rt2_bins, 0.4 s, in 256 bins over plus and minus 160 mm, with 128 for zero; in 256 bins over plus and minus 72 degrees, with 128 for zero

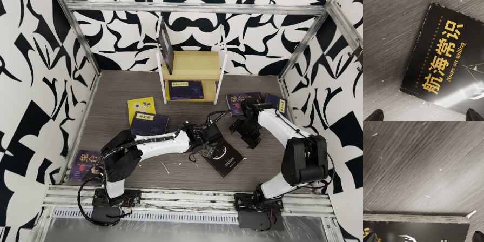R 271 -248 70, -1 3 -100, -70 -71 -1, 89. L 229 -54 83, 36 -20 -91, -44 -90 2, 80. Camera -125 38 904, 50 0 -86, 3 -100 2

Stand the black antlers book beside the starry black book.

0 144 131 124 140 136 123 1 81 99 113 129 129 112 38
